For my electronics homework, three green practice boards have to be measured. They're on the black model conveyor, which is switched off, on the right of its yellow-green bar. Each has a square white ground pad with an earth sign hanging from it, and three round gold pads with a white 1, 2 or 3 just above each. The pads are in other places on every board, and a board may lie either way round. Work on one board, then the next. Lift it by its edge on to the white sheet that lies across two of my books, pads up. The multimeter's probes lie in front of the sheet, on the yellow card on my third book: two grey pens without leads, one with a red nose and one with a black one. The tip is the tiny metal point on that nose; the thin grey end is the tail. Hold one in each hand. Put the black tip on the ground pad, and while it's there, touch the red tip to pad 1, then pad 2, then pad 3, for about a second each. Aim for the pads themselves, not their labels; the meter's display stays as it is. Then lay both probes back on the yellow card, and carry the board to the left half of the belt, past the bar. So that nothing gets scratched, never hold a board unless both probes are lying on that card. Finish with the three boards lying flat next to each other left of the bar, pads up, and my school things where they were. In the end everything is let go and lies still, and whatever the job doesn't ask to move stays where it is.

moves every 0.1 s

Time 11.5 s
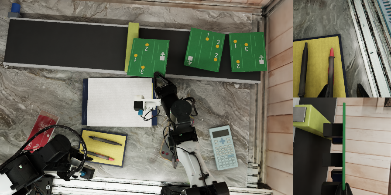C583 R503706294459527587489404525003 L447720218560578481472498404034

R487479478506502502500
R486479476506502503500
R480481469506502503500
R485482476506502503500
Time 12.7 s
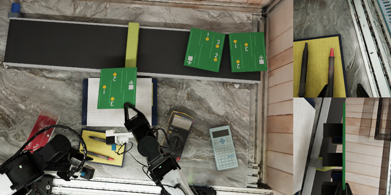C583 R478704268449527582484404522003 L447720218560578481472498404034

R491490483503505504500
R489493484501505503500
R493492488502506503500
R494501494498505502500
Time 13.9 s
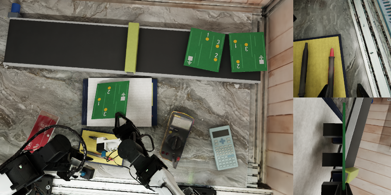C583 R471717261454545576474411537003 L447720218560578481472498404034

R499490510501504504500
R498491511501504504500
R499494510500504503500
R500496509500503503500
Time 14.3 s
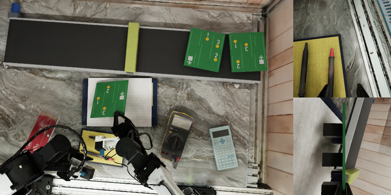C583 R470718263454546576474411538003 L447720218560578481472498404034

R501496508500503502500
R502495506500503502500
R502496505500503502500
R503496504500503502500
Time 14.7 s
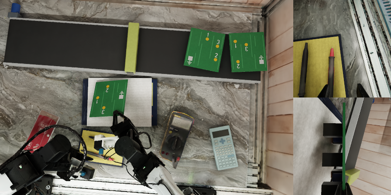C583 R469718263454546576475411538003 L447720218560578481472498404034

R503496504500503502500
R503496505500503502500
R503496504
R502496503
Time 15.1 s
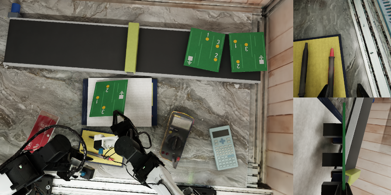C583 R469718263454546576476411539003 L447720218560578481472498404034

R502496503
R502496503
R502496503
R502496503
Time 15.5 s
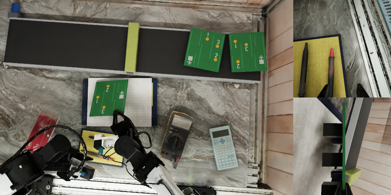C583 R470718263455546576476411540003 L447720218560578481472498404034

R502497502
R501496502
R500497501
R500497501
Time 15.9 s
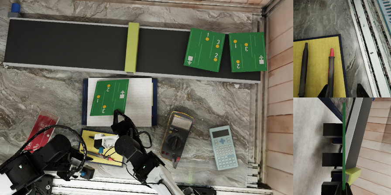C583 R470717264455546577476411540003 L447720218560578481472498404034

R500497501
R499497500
R499497500
R499497500
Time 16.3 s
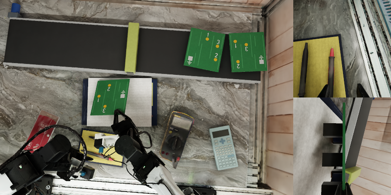C583 R470717264456546577477411540003 L447720218560578481472498404034

R498497500
R498497500
R498497500
R499497500
R499497500
R502508494
R505519489
R507528485501499500514
R509537484499500499506
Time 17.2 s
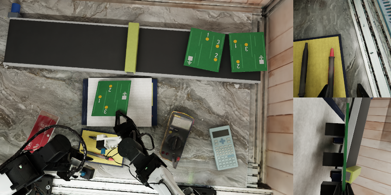C583 R472720263455544578479410538009 L447720218560578481472498404034

R507538485499500499507
R506537486
R506534487498499498512
R505529489498499498510
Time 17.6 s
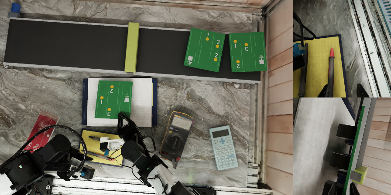C583 R473728261455543578479410537019 L447720218560578481472498404034

R504521490498499499515
R504518490498499498510
R504517489497499497506
R505519489496499496500
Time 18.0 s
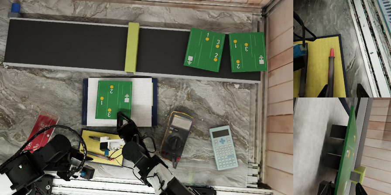C583 R472727261454540580481408535031 L447720218560578481472498404034

R505521489495499495500
R506522488495499495500
R508518485495500496500
R510509483496500497500
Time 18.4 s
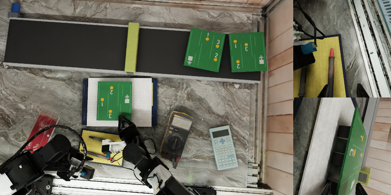C583 R474732258455544578477410538031 L447720218560578481472498404034

R512498481
R513490480498501501500
R516487480494502502500
R518489481489504502500
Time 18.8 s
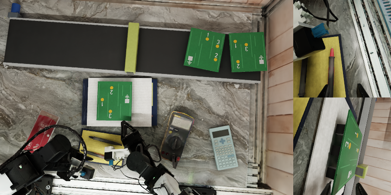C583 R477726252453542578481409537031 L447720218560578481472498404034

R521490483481505503500
R522494483475505503500
R521501484469504503500
R518502485467504504500
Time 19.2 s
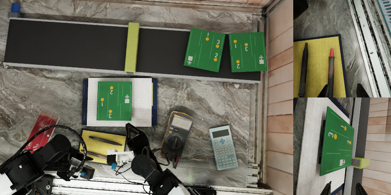C583 R481717250453548574492414550031 L447720218560578481472498404034

R512508481465503504500
R507512477465503505500
R501514476465503506500
R498513477466504508500
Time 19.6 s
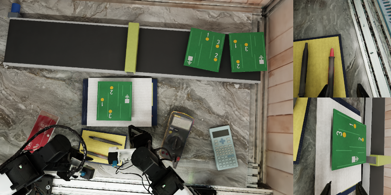C583 R483717247452563561500430572031 L447720218560578481472498404034

R496511479467504509500 L503506506502500498500
R495510480467505510500 L506511512504500496500
R494509480468505510500 L508520518505500494500
R493506480469505510500 L507530520506501494500
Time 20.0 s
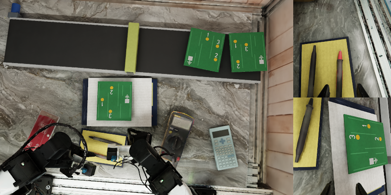C583 R481719243449573546510452587031 L450722222563576485474502404034

R495503483476503508500 L504526513504502496500
R495502483476503508500 L504523507503503497500
R495502483476503508500 L504519504501503497500
R495501485478503507500 L500520501
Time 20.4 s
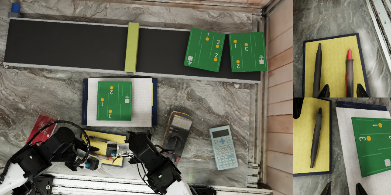C583 R479720240445576535517469594031 L451728226565575487474506404034

R495500485479503507500 L496521497497502502500
R495499485481502506500 L495519494497502502500
R496498487482502506500 L494518493496502503500
R496498488483502506500 L493518492495502504500
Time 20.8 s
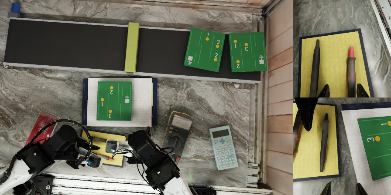C583 R477721238442577527521483596031 L451731226564576486473504404034

R498498489486501504500 L493516491495502503500
R498497489486501504500 L493516491495502503500
R498497489486501504500 L493515492496502503500
R497497490486501505500 L492517491495502504500
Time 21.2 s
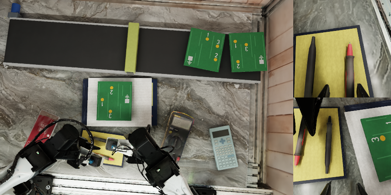C583 R477721237440577522524491597031 L451734226562577484473502404034

R498497490488500504500 L492515491496502504500
R499497491490500503500 L492512492496502503500
R500496492492499502500 L493510493497502502500
R500496493493499501500 L493509493497501502500
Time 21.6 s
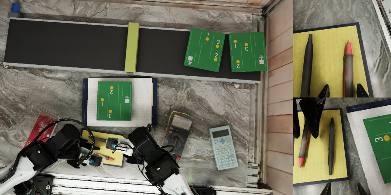C583 R476721236439577519525496597031 L451735226561577483473500404034

R501496493493499501500 L493509493497501502500
R501496493493499501500 L493509493497501502500
R501498494494499500500 L494509493497501502500
R501500494496499500500 L496506494
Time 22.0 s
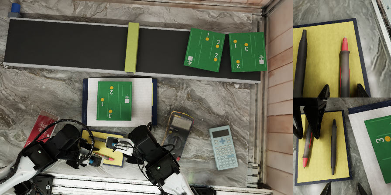C583 R476720236438576516524500597031 L449737224560578481472498404034

R501502495497500499500 L498503497
R501502497
hold
hold
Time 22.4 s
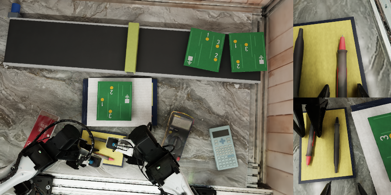C583 R476720235438577514524502597031 L449737224560578480472497404034

hold
hold
L500500501500500500483
L500500501501500500483
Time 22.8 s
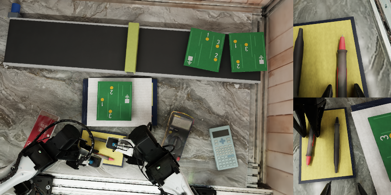C583 R476720235438577514524502597031 L449737224560578480472497404022

L500500501501500500485
L501500501501500500494
hold
hold
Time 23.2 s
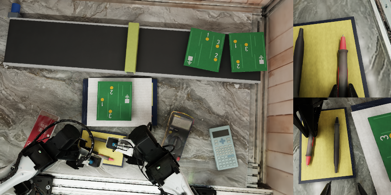C583 R476720235438577514524502597031 L449737224560578480472498404013

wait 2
L500500501500500500495
L500500501500500500495
hold
L500500501500500500504
hold
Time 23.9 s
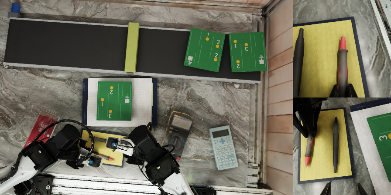C583 R476720235438577514525502597031 L449737224560578480472498404012

L500500501500500500490
hold
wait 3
L501493502502500499490
L501486504503499497490
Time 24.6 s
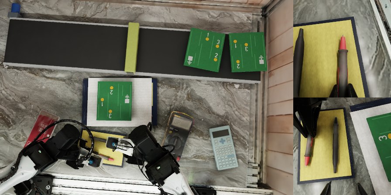C583 R476720235438577515525501597031 L449737224560578480471498404012

L496475507503499498490
L492465509502498498490
L488462510497495501490
L485465507493493504490
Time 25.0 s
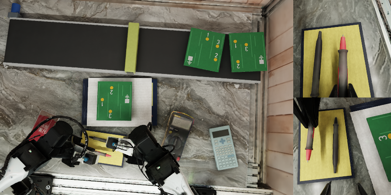C583 R476720235438577515525501597031 L448730228562577485475501403012

L486475503487488506490
L488482499484485506490
L492486498482481506490
L495485501483478505490
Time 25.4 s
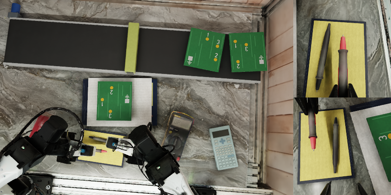C583 R476720235438577515525501597031 L444725230559579484490487401012

L497483504483476504490
L498483507484475504490
L497483509485474505490
L497484509485474505490
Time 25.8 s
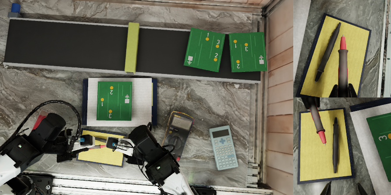C583 R476720235438577515525501597031 L443722232559580485513473405012

L496485509485474506490
L496485510485473506490
L496485510485473507490
L495486510485473507490
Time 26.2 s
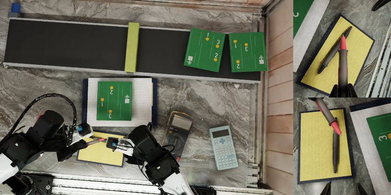C583 R476720235438577515525501597031 L442719235558581488536461415012

L495488510485473507490
L495490510484473507490
L498491512484474507490
L501491514484473507490
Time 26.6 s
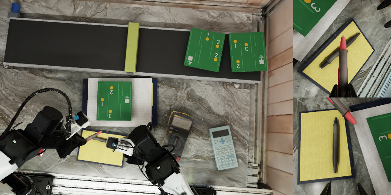C583 R476720235438577515525501597031 L442717239556582490557453432012

L504491516485473507490
L505492517485473506490
L506493518485473506490
L506493518485473506490
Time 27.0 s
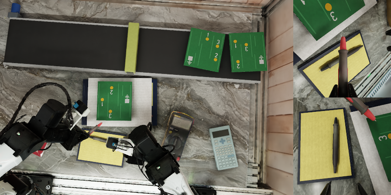C583 R476720235438577515525501597031 L444715244554584491573448455012

L507493519485473506490
L506492519485472506490
L506492519485472506490
L505493518484472507490
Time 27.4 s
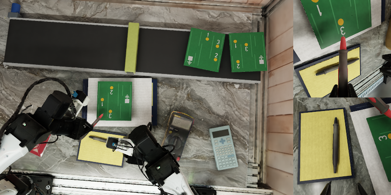C583 R476720235438577515525501597031 L447714250552585492583447481012

L506493518484472507490
L505493518484473507490
R490503501501500502500 L505494517484473507490
R480507502502500503500 L504493516484472507490
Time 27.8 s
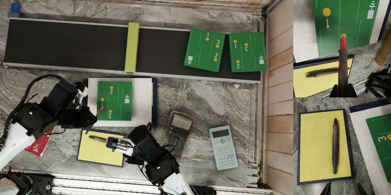C583 R475720235437576515525501597031 L451713257550586492586450508012

R467513503503500504500 L504494515485473507490
R460518505503500504500 L503494513485475507490
R465515507504502504500 L500495510488479506490
R469514509504503504500 L500496509488480506490
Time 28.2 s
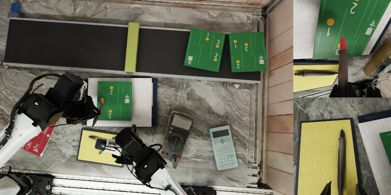C583 R466725234436575514522501598031 L454712261549587492584455530012

R472513510504503504500 L499496508488480506490
R476514508503502502500 L501496508489482506490
R484515505502502500500 L499498506490485506490
R489512505501502500500 L498500503491487506490
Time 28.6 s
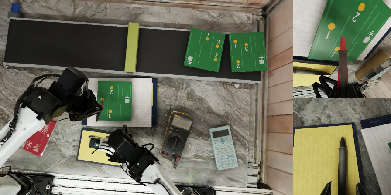C583 R459731235435575516524500597031 L455711265547588492580462547012

R492511504500502500500 L497501502492489505490
R495512503500501499500 L496501501493491505490
R496509501 L496500500495493504490
R496508500500500499500 L496500499496494504490
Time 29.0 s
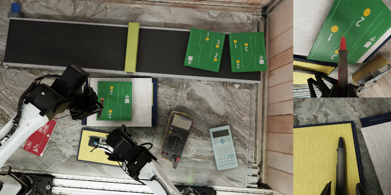C583 R458733236436575516525500597031 L456713266546588490577466553012

R497509500499500498500 L496501498497495504490
R499512499498500497500 L496502498497496504490
R499513499498500497500 L496503498496497504490
R499509499 L496502498497497504490
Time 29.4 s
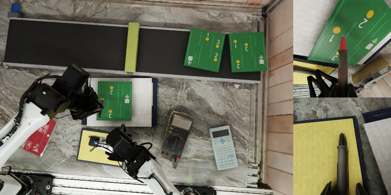C583 R459736235438577515525501597031 L456714266545589489577468555012

R498506500 L496500498497497503490
R497503500 L496498498498497503490
R497503501 L496497498498497503490
R497503501 L496497498498497503490
R497503500 L496497498498498503490
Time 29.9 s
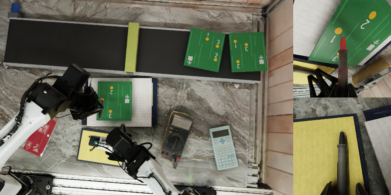C583 R459737235438577514525502597031 L455714266544589489577469556012

R497502501 L497498498499498502490
R497499501 L498499499
R498499502 L498500498
R499499502
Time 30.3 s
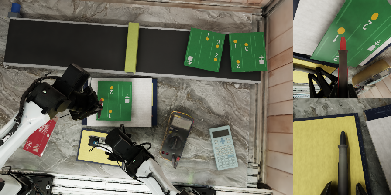C583 R459737235438577515525501597031 L455714265543590489576471558012

R499499501
hold
hold
R499499501500500500485
R499499500500500500485
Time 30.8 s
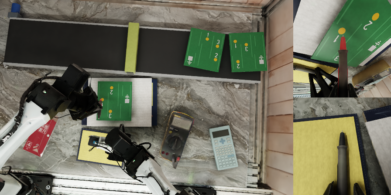C583 R458737236438577515525501597022 L455714265543590489576471558012

R500499500500500500486
R500500499500500500494
hold
hold
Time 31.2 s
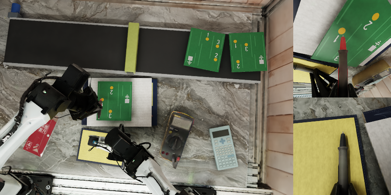C583 R458737236438577515525501597012 L454714265543590489576471558012

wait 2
R501500499500500500495
R501500499500500500495
hold
R501500499500500500504 L501498501
L501498501
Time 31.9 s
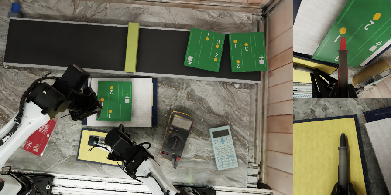C583 R458737236438577515525501597012 L454714265543590489576471558012

R501500499500500500490
hold
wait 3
R501493500501500501490
R501486502502500502490
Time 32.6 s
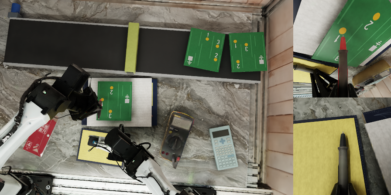C583 R458737236438577515525501597012 L454714265543590489576471558012

R507475504501500502490
R512468505499501501490
R518468506495504498490
R520468509491507497490
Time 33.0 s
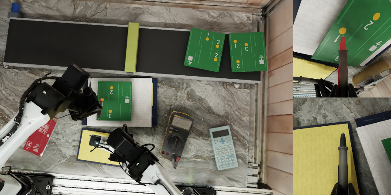C583 R461728237438576517528501596012 L454714265543590489576471558012

R519475508486511497490
R518482504482515497490
R517488502480518497490
R516488501479520497490
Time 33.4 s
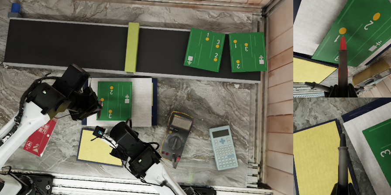C583 R466723239443581516542512590012 L454714265543590489576471558012

R515485504480522498490
R514483506480523498490
R515484506480523498490
R515485506480523498490
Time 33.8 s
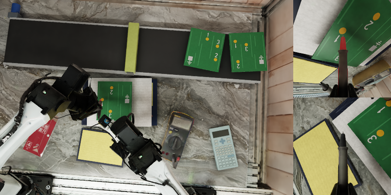C583 R469718241448584514561525575012 L454714265543590489576471558012

R516487505480523497490
R516489504479523497490
R514492506479523497490
R512495508478523497490
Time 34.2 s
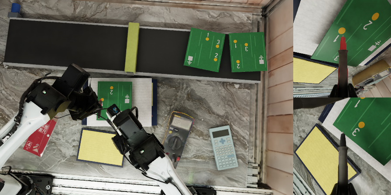C583 R472714243452587512575533558012 L455714265543590489576471558012

R509497510478523497490
R507497512478523498490
R506496513478523499490
R505496513479523499490
